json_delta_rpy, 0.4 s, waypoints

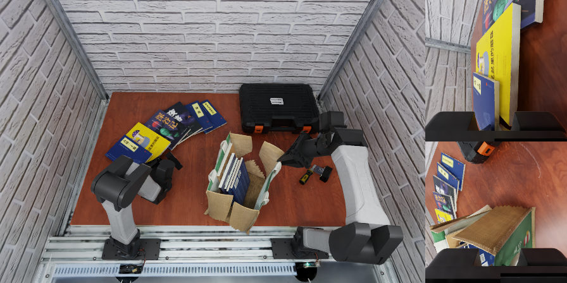R 244 -220 232, 34 45 -83, -48 -67 -56, 12. L 326 321 23, 79 50 -36, -16 -40 -90, 11. Camera -118 25 928, 54 -1 -84, -1 -100 1

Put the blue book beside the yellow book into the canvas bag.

{"right": {"position": {"x": 0.6, "y": -0.5, "z": 0.0}, "rotation": {"roll": 0.0, "pitch": 0.2, "yaw": -0.3}, "grip": 0.00}, "left": {"position": {"x": -10.0, "y": 0.1, "z": 40.0}, "rotation": {"roll": 2.1, "pitch": 4.3, "yaw": 0.0}, "grip": 0.00}}
